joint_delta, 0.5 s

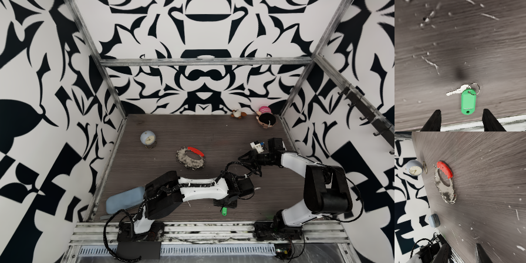R joints -2 91 45 -23 -54 29, 311 -180 107, 26 80 -54, -18 -50 -84, 29. L joints -74 116 85 -54 -4 -65, 115 -69 59, 8 -5 -100, -16 -99 3, 42. Camera -116 62 885, 62 -1 -78, -1 -100 1

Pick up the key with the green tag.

R502555516467355535493 L479556564450538481499
